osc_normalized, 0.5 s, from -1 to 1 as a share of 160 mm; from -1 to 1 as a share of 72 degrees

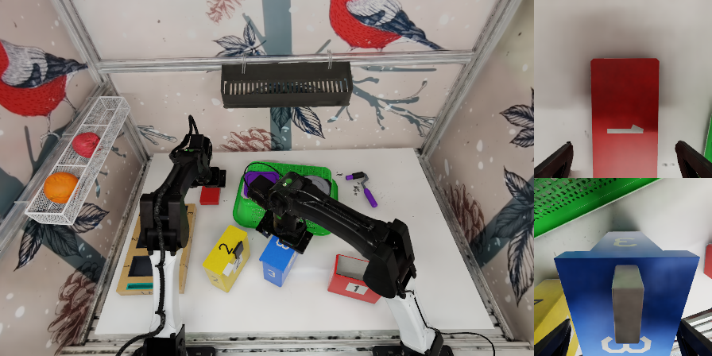R 273 19 137, 1 1 -100, -50 -87 -2, 90. L 558 278 49, 36 0 -93, -1 -100 0, 90. Camera -109 48 894, 63 2 -78, 0 -100 -3

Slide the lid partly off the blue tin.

[-0.001, 0.001, 0.007, -0.002, -0.004, 0.000, -1.00, 0.000, 0.000, 0.000, 0.000, 0.000, 0.000, -0.99]
